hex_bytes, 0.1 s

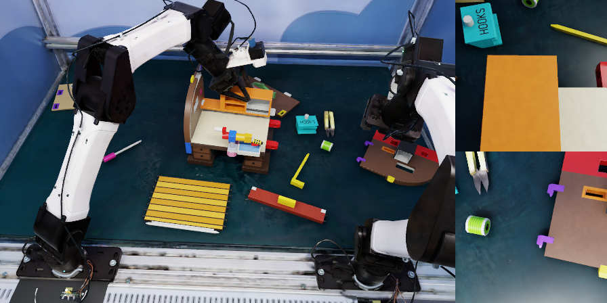R 336 516 541, 8 87 48, 93 11 -34, 57. L 47 531 688, 68 72 -12, -18 0 -98, 38. Camera 686, 0 74 68, 100 0 0

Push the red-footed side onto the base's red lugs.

81C86481C7CA7D4823669800800800800800800FFF
